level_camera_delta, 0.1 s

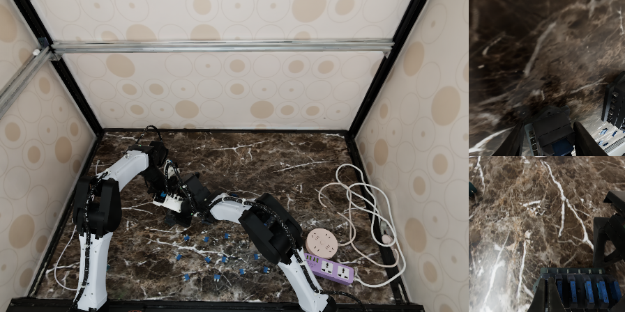R -234 875 428, -77 64 8, 11 2 99, 4. L -233 904 507, 36 92 -16, 91 -39 -13, 50. Camera 929, -1 79 62, 100 1 0

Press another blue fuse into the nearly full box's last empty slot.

R515527489496501494496 L500500500500500500494
